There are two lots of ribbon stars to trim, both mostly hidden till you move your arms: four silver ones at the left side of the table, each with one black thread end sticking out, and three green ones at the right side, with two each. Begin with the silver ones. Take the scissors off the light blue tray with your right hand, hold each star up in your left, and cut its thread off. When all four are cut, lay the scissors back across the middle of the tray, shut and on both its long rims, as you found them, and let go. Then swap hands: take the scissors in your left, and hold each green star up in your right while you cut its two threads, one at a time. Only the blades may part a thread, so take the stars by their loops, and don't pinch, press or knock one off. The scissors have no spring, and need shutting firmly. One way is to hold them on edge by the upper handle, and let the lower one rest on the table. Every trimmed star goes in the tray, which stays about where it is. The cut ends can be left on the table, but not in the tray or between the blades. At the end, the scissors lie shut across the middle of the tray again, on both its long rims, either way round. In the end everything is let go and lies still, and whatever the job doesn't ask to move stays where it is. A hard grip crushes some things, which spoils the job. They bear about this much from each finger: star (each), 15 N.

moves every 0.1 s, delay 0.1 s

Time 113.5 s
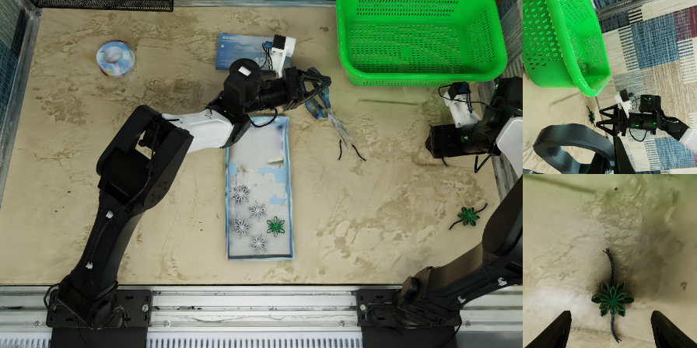C572 R603713340495595532599500515070 L536691365596504528511403477008

R501497503
R501498502
hold
hold
hold
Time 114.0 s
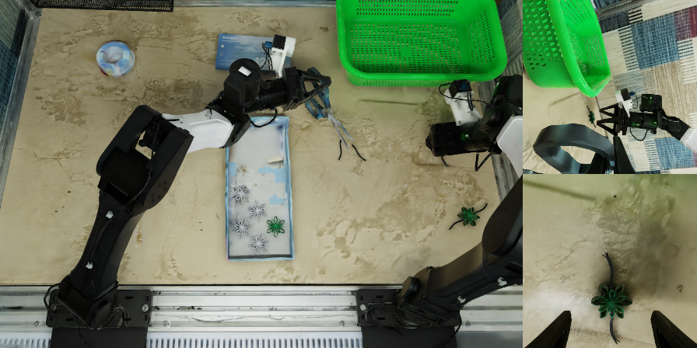C572 R603712341496594533599499515070 L536691365596504528511403477008

hold
R500510500
R501519501
R501523501
R499524498
R498517495
R498512495
R498508494
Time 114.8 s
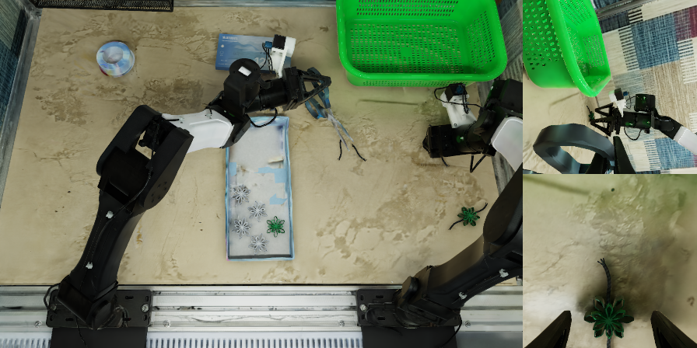C572 R604717342496594533599499515070 L536691365596504528511403477008

R498507493
R497507493499500500490
R497506493499500500490
R498505493499500500488
R498504494499500500494
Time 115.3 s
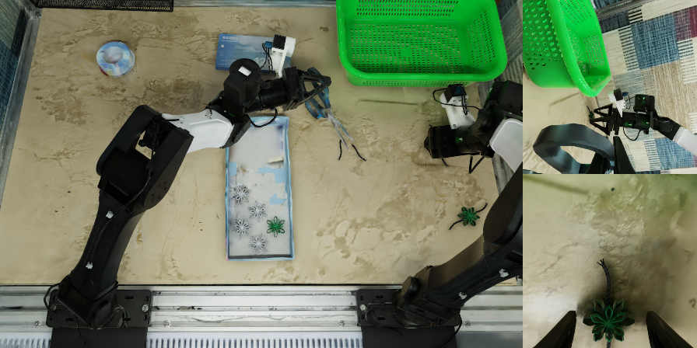C572 R604718342496594534599499515059 L536691365596504528511403477008

R498503495499500500491
R499501497500500500494
R500499499500500499491
R501498500500500499494
R501498500
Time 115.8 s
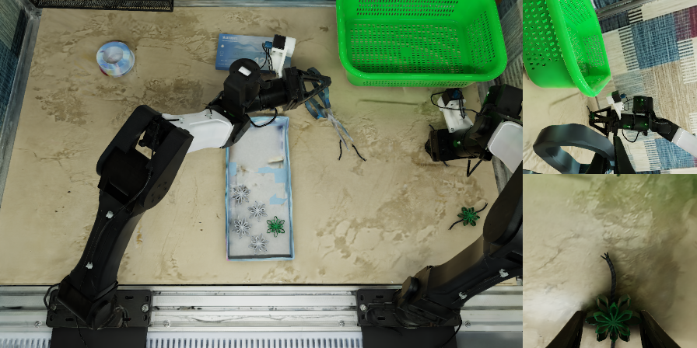C572 R603720341496594533599499515046 L536691365596504528511403477008

R501497500
R499475500
R498452499
R487446499501483496500
R477450499503465493500
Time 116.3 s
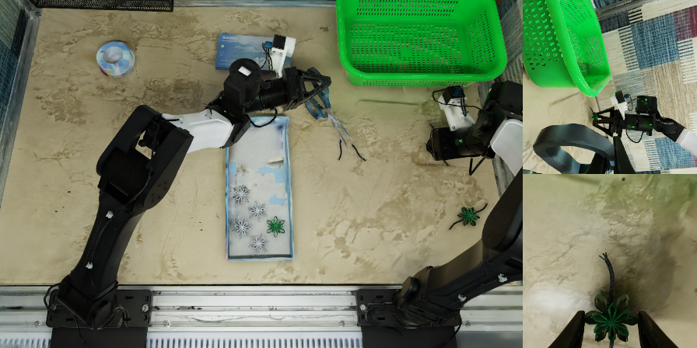C572 R602710341496594534598498518046 L536691365596504528511403477008

R461472491502446490500
R451489484501434488500
R446493484505427489500
R445492484509423490500
R445492484512422493500
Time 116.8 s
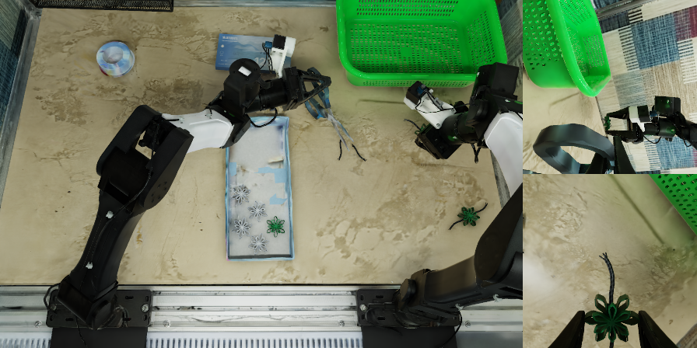C572 R586702339485593532558482580046 L536691365596504528511403477008

R444492484514421495500
R447494489513428499500
R450495494511436501500
R460497508507457502500
R468500521504475503500
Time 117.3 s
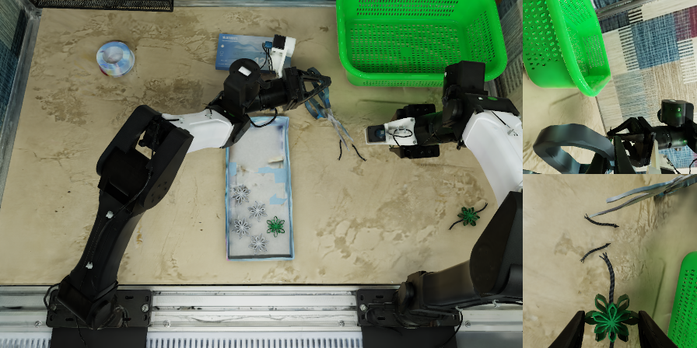C572 R566700339464590525477466591046 L536691365596504528511403477008

R481502517500488503500
R490502508499494503500
R496501502499497503500
R497500501499498503500
R497500501498498503500
